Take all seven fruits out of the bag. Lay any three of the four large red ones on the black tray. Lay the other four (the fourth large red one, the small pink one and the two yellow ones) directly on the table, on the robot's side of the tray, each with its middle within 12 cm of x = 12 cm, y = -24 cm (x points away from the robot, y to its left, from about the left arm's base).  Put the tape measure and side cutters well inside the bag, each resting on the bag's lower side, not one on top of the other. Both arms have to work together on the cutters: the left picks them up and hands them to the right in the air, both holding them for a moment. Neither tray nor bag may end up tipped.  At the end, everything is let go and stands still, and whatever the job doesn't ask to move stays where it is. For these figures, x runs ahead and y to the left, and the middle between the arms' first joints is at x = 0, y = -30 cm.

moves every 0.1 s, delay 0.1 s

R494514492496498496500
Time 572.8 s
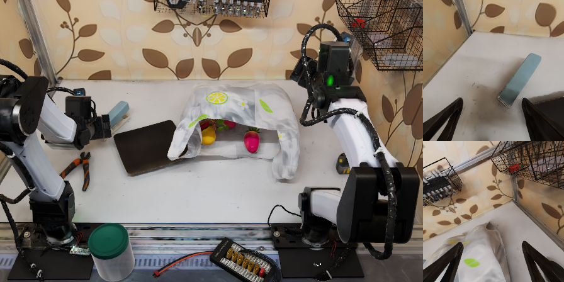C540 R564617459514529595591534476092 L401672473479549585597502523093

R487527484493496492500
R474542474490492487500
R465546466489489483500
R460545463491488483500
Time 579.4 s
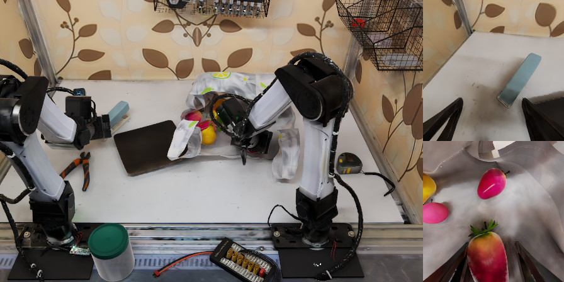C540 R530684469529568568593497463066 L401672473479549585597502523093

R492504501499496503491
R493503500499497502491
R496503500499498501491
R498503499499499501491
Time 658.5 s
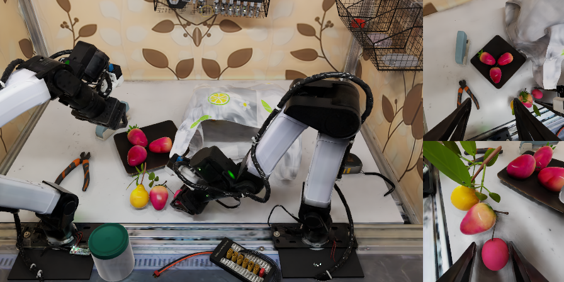C540 R472684412430564533543501590050 L433640436520582553593501463065

R501502499 L501504500
R502502499 L501504500
R502502500 L501502500
R502502500
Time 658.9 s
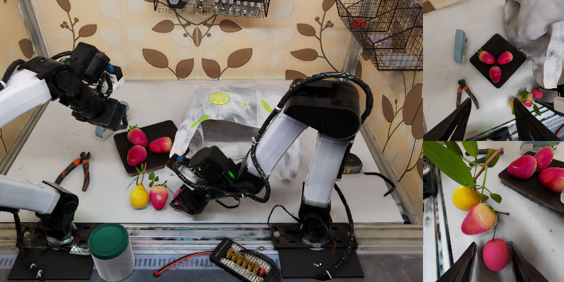C540 R472684412430563533543501590050 L433641436520583552593501463065

R502502500
R502502500
R502502500
R502502500
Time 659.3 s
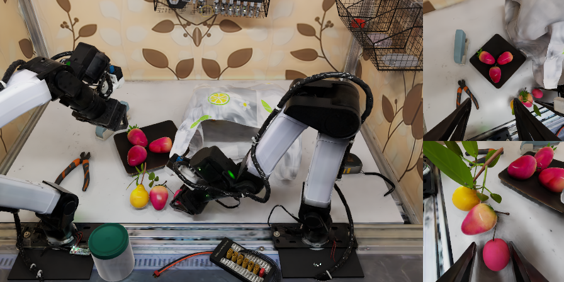C540 R472684412430563533543501590050 L434641436521583552593500463065

R502502500
R502502500
R502502500
R502502500
R502501500
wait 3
R520502495499502494500
R540503490498504490500
R555495493498510490500
R559487497498515492500
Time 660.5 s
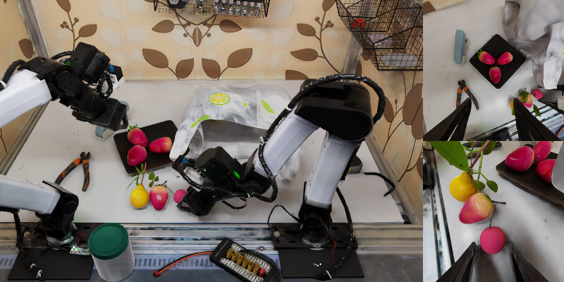C540 R482682410434567535547499588050 L434641436521583553593500463065

R563484512499527494500
R569487524500536495500
R563493530502542499495
R555497532505543502495
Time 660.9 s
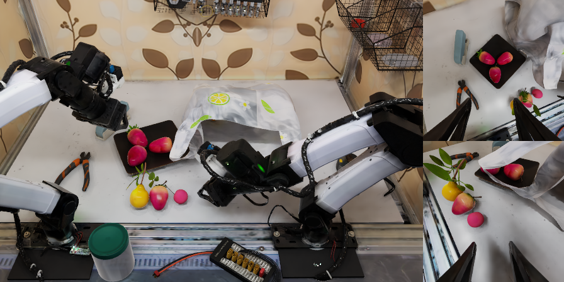C540 R496674415442564551567501574049 L434641436521583553593500463065

R540502531508542506491
R528501530511541510491
R518501532512537510491
R511496535512534511491
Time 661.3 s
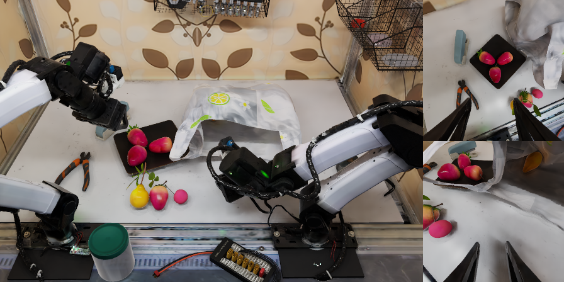C540 R506679423468559574590496542035 L433641436520583553593501463065

R501490540510522510491
R491484544507512508491
R488481548506506507491
R485482547504501504491
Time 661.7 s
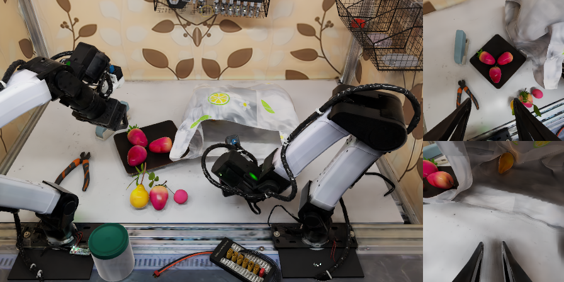C540 R509679436480554582597497525021 L433641436520583553593501463065

R490483543502499503492
R494483541501499502500
R501485527501500501500
R506490514500502500500
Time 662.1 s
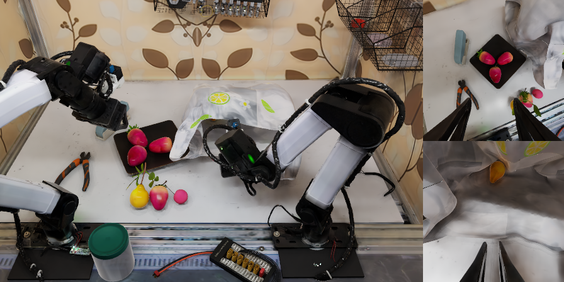C540 R511677447484554583598498520016 L433641436520583553593501463065

R507498481500502499500
R507503455502502500500
R499505445502499500500
R497506451502498500500
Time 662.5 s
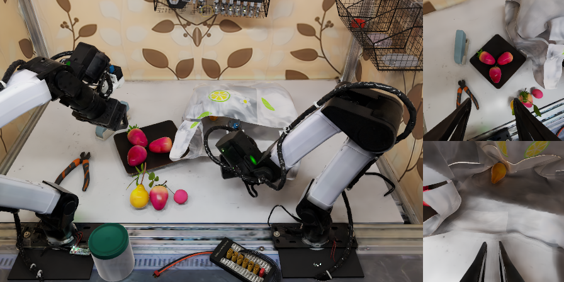C540 R508678434477553581596499528016 L433641436520583553593501463065

R494499491502500501500
R491493521502501502500
R496491542502503501500
R492489544502500500500
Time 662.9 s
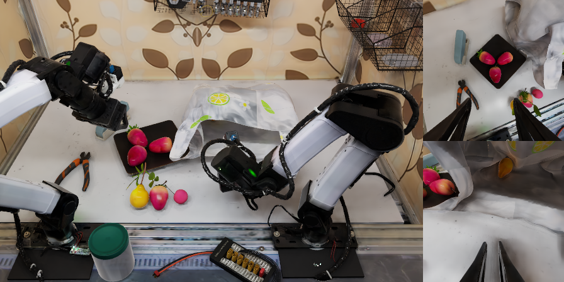C540 R509679436480554582597498525016 L433641436520583553593501463065

R489481543502498502500
R491478542502497503500
R491478543503497503540 L506504498501496499500
R491481544503497503540 L512508496502492499500
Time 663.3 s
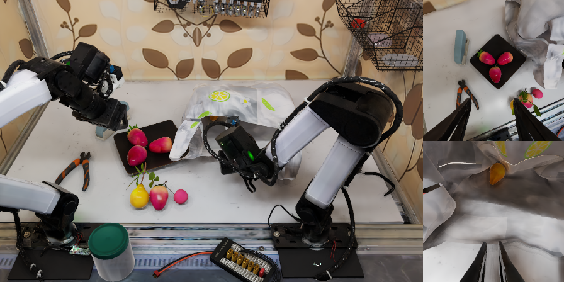C540 R510676450483553583598499521034 L434641436520583553593501464065

R486488548503497503540 L530513489503493498500
R483491553503498503520 L542513485504494497500
R481494556503498503511 L553515479504496496500
R481494557503498503500 L556517477503496496500
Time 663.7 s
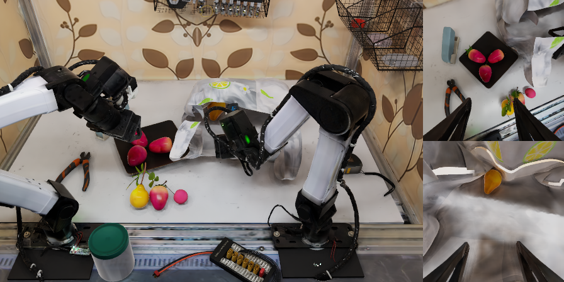C540 R509678465485555582598498519074 L447646428523582553592500460065

R482494557503499503500 L553516478503497496500
R483496557503499502500 L549513480502497496500
R486498552502499502500 L538506485503497496500
R488500546502499501500 L531502489503498497500
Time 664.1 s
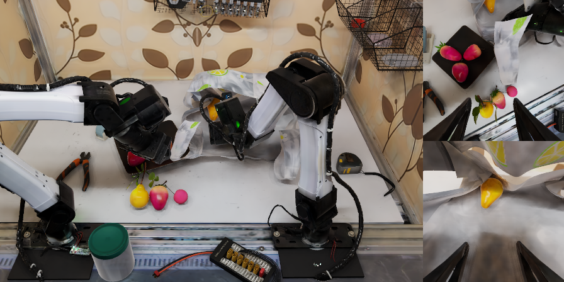C540 R506680482486555583598499517074 L464654419524583551590501456065

R490498533 L518498494502499498500
R490496523502499502500 L510496496501501499500
R492493514502499502500 L504494499
R494492510 L503494500
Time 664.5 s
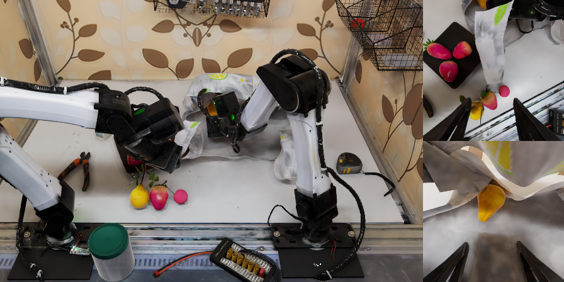C540 R504681489486555583599499517074 L468656417524583551590501456065

R495492508 L503494500
R496493508 L503494500
R496493508 L503494500
R496493508 L503494500
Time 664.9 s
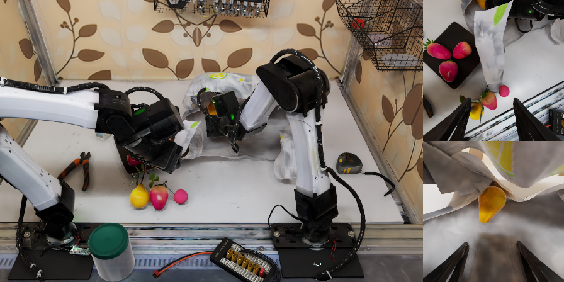C540 R504681489486554583599499517074 L468655417524582551590501456065

R496494506 L502494501
R498497503 L501496501
hold
L498501501
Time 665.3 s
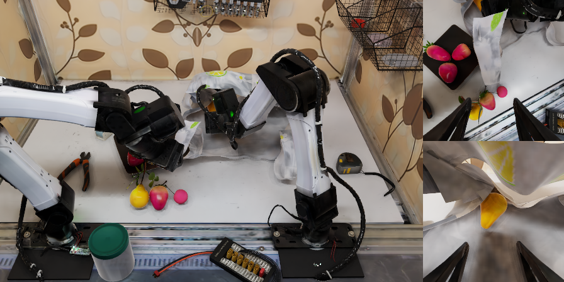C540 R503679491485553584598500517074 L469654417526582552590500456065

L498501500
L498501500
hold
hold
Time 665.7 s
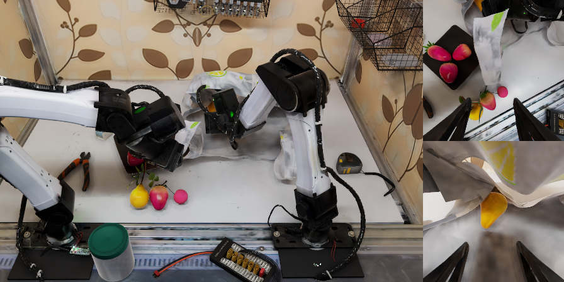C540 R503679491485553583598500518074 L469654417525582552590501456065

hold
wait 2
R498502510500499500505 L505509506499502500500
R496504519500499500505 L511518512498504500500
R495506528 L514525518498504500500
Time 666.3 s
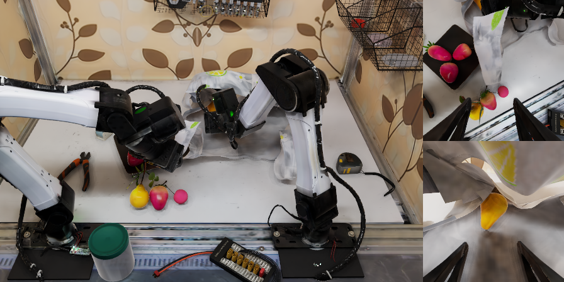C540 R502680495485552584598500518078 L470656419524582552589502455065

R496508530 L514529520498503499500
R496509528 L512523516499502499500
R496509527 L510515513500501497500
R495509525 L508508507500501497495
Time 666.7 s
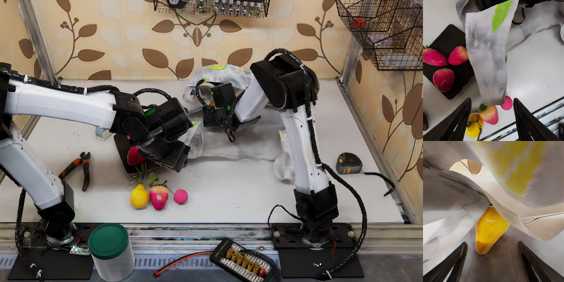C540 R502682505485552584599501517078 L472661424522582552590504456065

R494509524 L505506504499501497495
R495508519 L503507501499501498491
R497507515 L501507500498501499491
R499505507 L501507499498501499491
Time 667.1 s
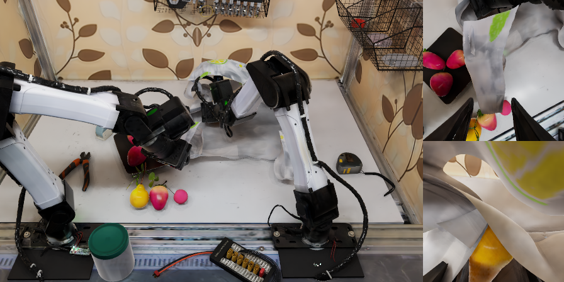C540 R500684512485552584598501518078 L473661425524582553590502456054

R499504503 L500507499498501499491
R499503499499500499495 L500507499498501500491
R499502499499500499495 L500505499499501500491
R499502499499500500491 L501502499499501500491
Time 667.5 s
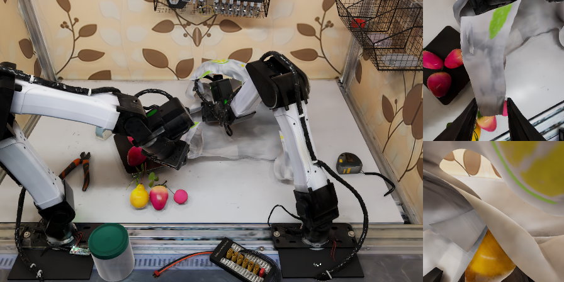C540 R500685513485553583598500518074 L473663425524582552590501456041

R499501499500500500491 L500501499500501500491
R499501499500500500491 L500500500500500500491
R499501499500500500491 L499500500500500500491
R500501500500500500491 L499499500500500500491
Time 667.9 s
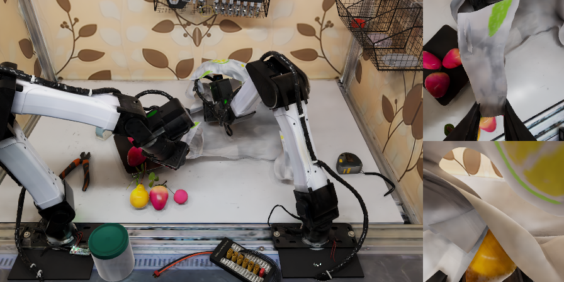C540 R500685513485553583598500518063 L473663425525582551589501455029

R500501500500501500491 L499500500500500500491
R500501500500500500491 L499499500500500500495
R500501500500501500491 L499499500500500500495
R501501500500501500495 L499499500500500500495
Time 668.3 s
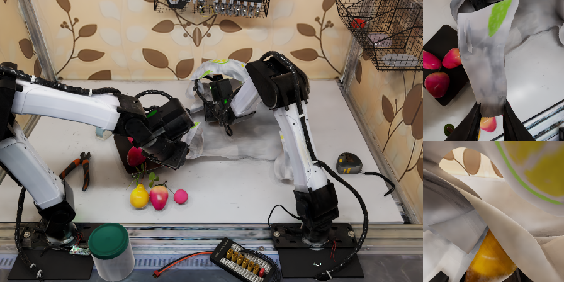C540 R500685513485553583598500518060 L473663425525582551589501455029

R501501500500501500495 L500499500500500500506
R504499491499501499495
R507496482498502499506
R506492481499501499500
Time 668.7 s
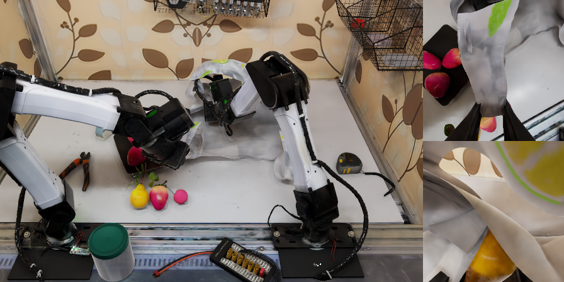C540 R500685513485553584598500518060 L473663425525582551589501455029

R504487482500500499500
R501488487
R499488491
R498488492
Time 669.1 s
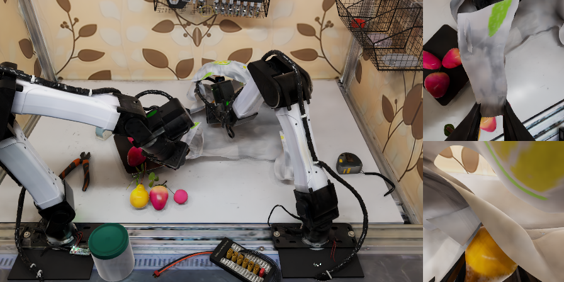C540 R502685510486554583599499517060 L473663425525582551589501455029

R498487493
R498488493
R498488493
R498488494
R499489498
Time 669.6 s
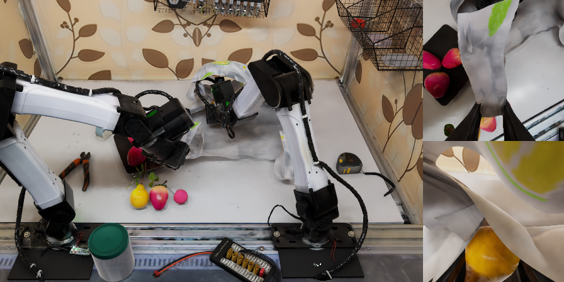C540 R501683508485554583598499518060 L473663425525582551589501455029

R500493500
R501497501
hold
hold
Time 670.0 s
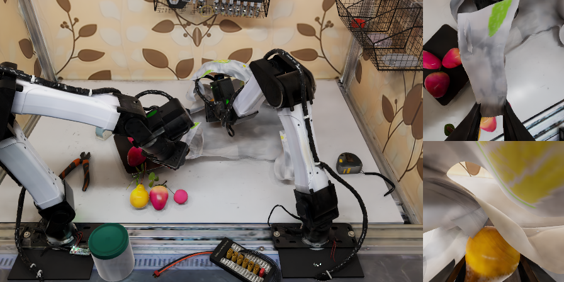C540 R501682508485553583598499518060 L473663425525583551589501455029

R503499487501501502500
R506496474502502503500
R506494462502502503500
R502487461504501504500
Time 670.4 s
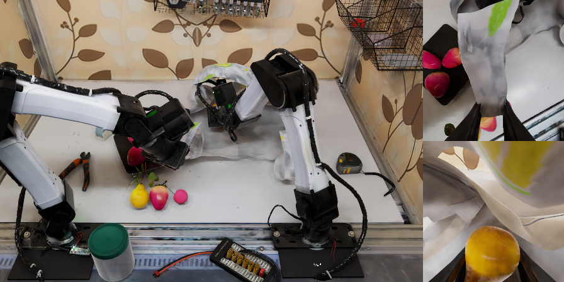C540 R504684498487556582598498517060 L473663425524583551589501455029

R500484460505500504500
R501486457505499504500
R501490455504499504500
R501493454503499503500
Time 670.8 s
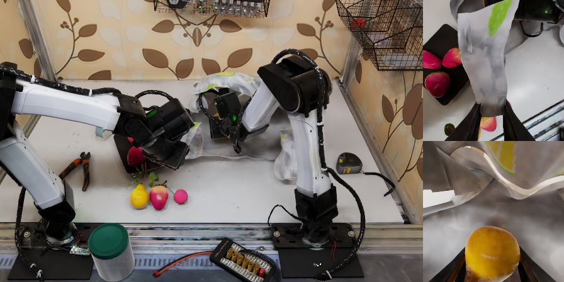C540 R505681483484555582598498520060 L473663425524583551589501455029

R501493454502499503500
R502493453502499502500
R504493453501499502500
R506494453500499501500
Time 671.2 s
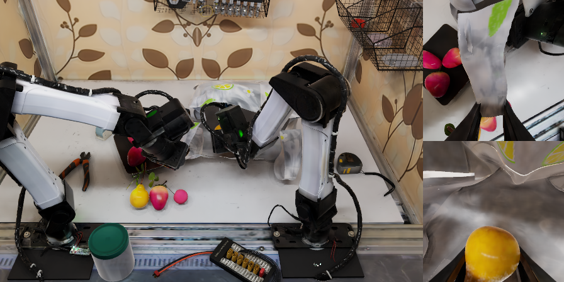C540 R506679466480554582597498524060 L473663425524583551589501455029

R507498450499500500500
R509503447498500498500
R511509441495497495500
R515513438493495493500
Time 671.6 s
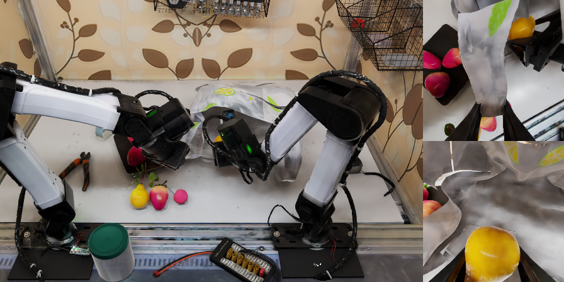C540 R505676448474552581595500531060 L473663425525583551589501455029

R513512433490486491500 L500499500501500500537
R509513429488478490500 L500500500500500500537
R501511439487470488500 L489489492498499502522
R493513449487464486500 L478478483495498505500
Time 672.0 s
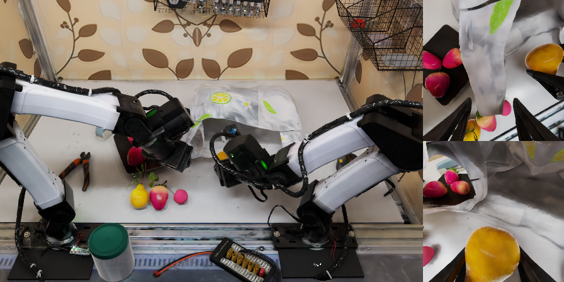C540 R504672427456555571586502551060 L473662425524583551589501455065

R484512459489461486500 L463465478491499507500
R474506462491459489500 L452460476488500508500
R459499471495460494500 L437472486484501511500
R444489478500461501500 L427485495480502513500
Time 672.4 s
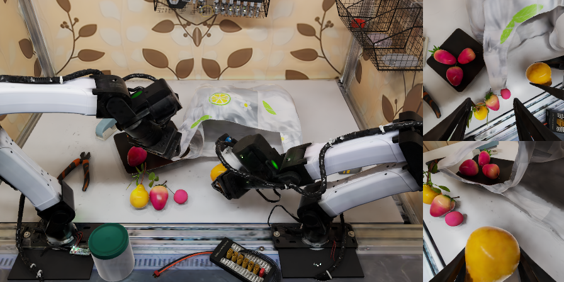C540 R498674416440565546560500580060 L460645423523586546591499458065

R445498489501470503500 L421496503479501514500
R451504498501479505500 L425498503478503512500
R467513502500489502500 L431503506478503509495
R479516504499495501500 L435507512478502507495
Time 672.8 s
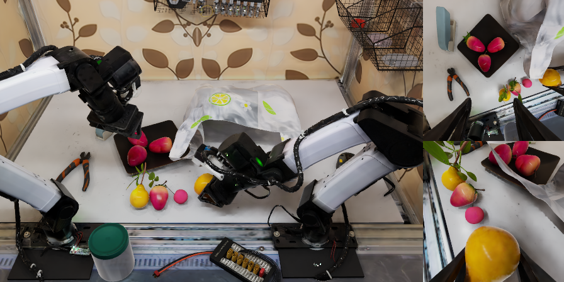C540 R490682414437571532545500589060 L433641430509594534595502470062

R484507504500497502515 L439519518479499505492
R487500503500498503515 L443527523479498504495
R489495502500498503510 L449536527481496502500
R491496501500498502500 L454538532484494500500
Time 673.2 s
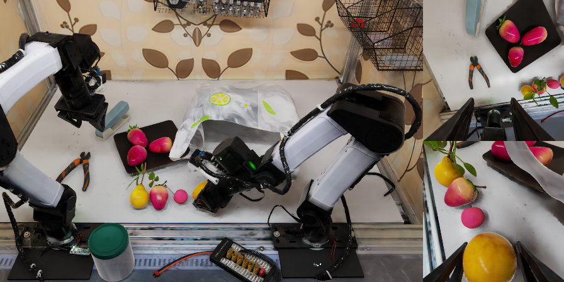C540 R488684415436570532545500589074 L413647438499599517598504482056

R492498501 L462536529488495499500
R492498502 L468532527491495499500
R493498501 L481525516493497498500
R494497501 L490521508493498497500
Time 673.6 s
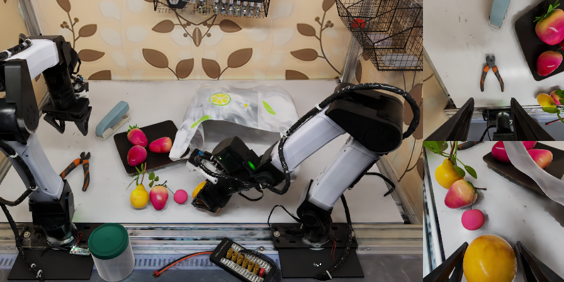C540 R487684415436570532544500590074 L400658446497600504600503491056

R497498500 L497515502495499497500
L500510500496500497500
L502507500497500497500
L503507499497500497500
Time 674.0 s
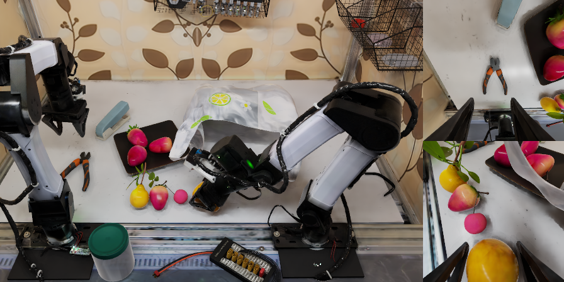C540 R486683415435569531543500590074 L399659446497600502600503491056

L503507499497500497500
L503507499497500497500
L503507499497500497500
L503504499498500498500
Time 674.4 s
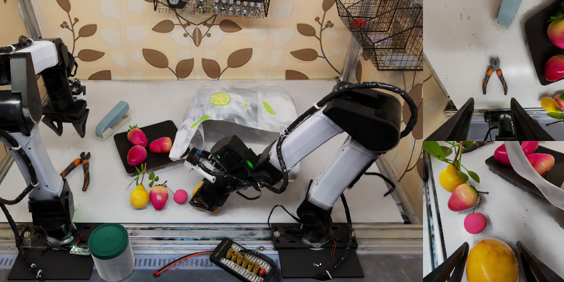C540 R486683415435569531543500590074 L399660446498600501600502491056

L502502498
L501501498
hold
hold
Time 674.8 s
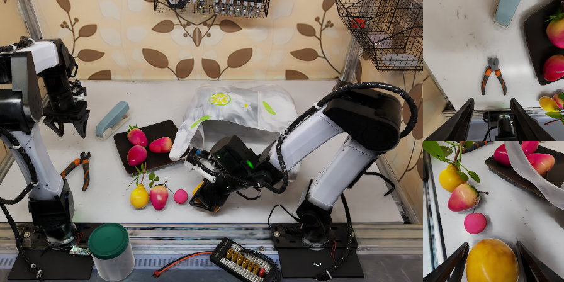C540 R486683415435569531543500590074 L399661446499600500600501491056

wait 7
R520503492497501495500
R540506484494502489500
R551493487496510491511
R558487491497517492511
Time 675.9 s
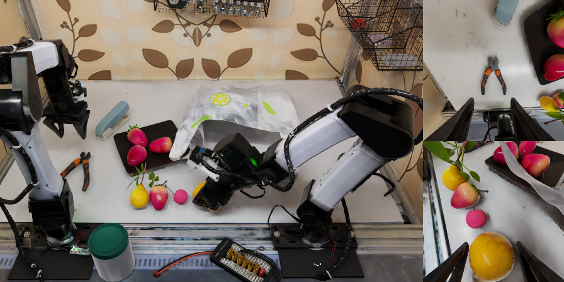C540 R491678413435569532544500590079 L399661446499600499600501491056

R558484500499529493506
R557482507499538494500
R554479510500543495500
R553472515502546497500
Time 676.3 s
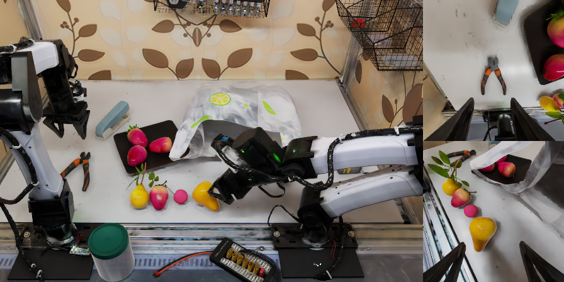C540 R503668413445568548566501575085 L399661446499600499600501491056

R554470515504546498500
R556470515505546498500
R558470515506543497500
R560470515506541496500
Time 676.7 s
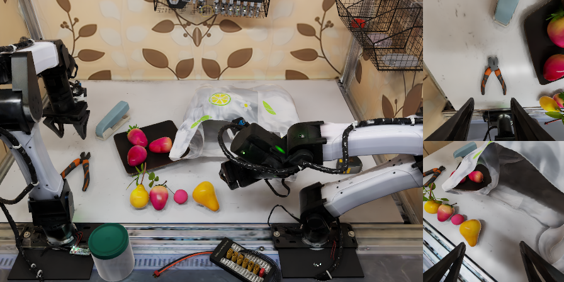C540 R513657415466568565589502545085 L399661446499600499600501491056

R570475517506536494500
R578480517505531492500
R576493517502518491500
R570501516499507491500
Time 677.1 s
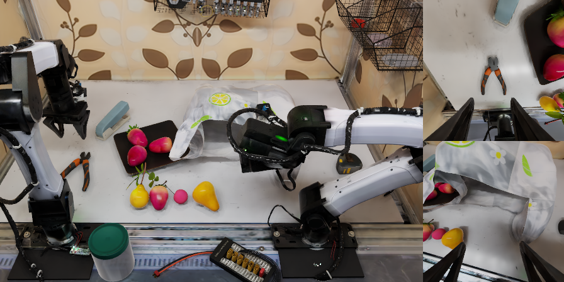C540 R531651420489568573599501514085 L399661446499600500600501491056

R565501521503500493500
R556506522504493492500
R528505518505486490500
R533509521505488492500
